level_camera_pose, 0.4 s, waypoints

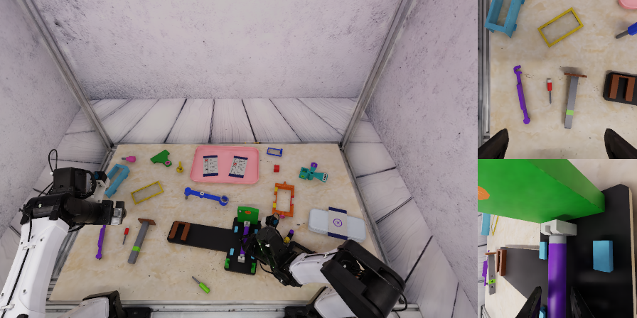R 22 859 372, -54 60 59, 68 72 -11, 26. L -402 680 381, -1 89 45, 100 1 0, 90. Camera 892, 0 75 66, 100 0 0
R505715343446560559568572489026 L400670345499589545600501500090

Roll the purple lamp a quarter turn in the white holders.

R505715343446560559568573489000 L400670345500589545600500500090
